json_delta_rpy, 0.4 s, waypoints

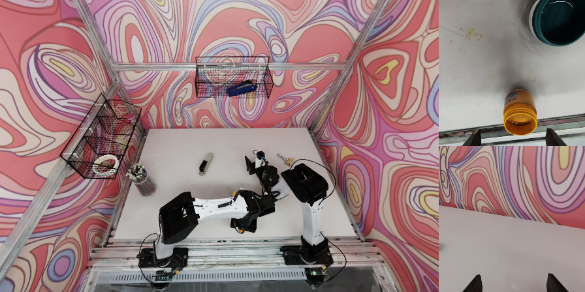R 455 -111 95, 94 34 -3, 34 -94 1, 59. L 105 -31 54, -1 2 -100, -21 -98 -2, 53. Camera -124 67 892, 64 -1 -77, -1 -100 0

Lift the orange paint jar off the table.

{"right": {"position": {"x": -0.2, "y": -0.1, "z": -0.1}, "grip": 0.64}, "left": {"position": {"x": -0.7, "y": -5.9, "z": -29.3}, "rotation": {"roll": -1.0, "pitch": -0.3, "yaw": -0.5}, "grip": 0.58}}
